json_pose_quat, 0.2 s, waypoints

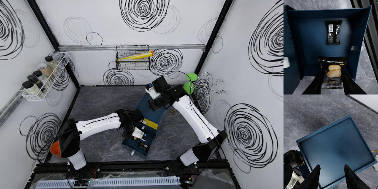R 287 -127 290, 41 27 -87, 55 -84 0, 51. L 170 1 111, -1 -18 -98, -90 44 -7, 42. Camera -158 -36 884, 67 -3 -74, -3 -100 1
{"right": {"position": [0.287, -0.127, 0.290], "rotation": [0.072, -0.928, -0.276, -0.240], "gripper": 0.051}, "left": {"position": [0.170, 0.001, 0.111], "rotation": [0.050, 0.526, -0.846, 0.073], "gripper": 0.042}}

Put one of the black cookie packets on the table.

{"right": {"rotation": [0.073, -0.928, -0.276, -0.241], "gripper": 0.050}, "left": {"position": [0.167, 0.001, 0.122], "rotation": [0.050, 0.525, -0.846, 0.079], "gripper": 0.039}}
